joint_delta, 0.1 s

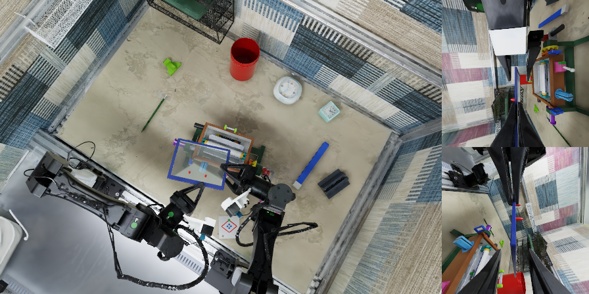R joints 12 82 38 44 -84 -71, 256 -81 254, -10 100 0, 33 3 94, 44. L joints -88 89 71 -24 -71 46, 176 -51 279, 95 -20 -24, -24 0 -97, 4. Camera 163 -126 1189, 16 9 -98, 53 -85 0

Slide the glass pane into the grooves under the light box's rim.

R500500500500500500456 L500500500500500500496
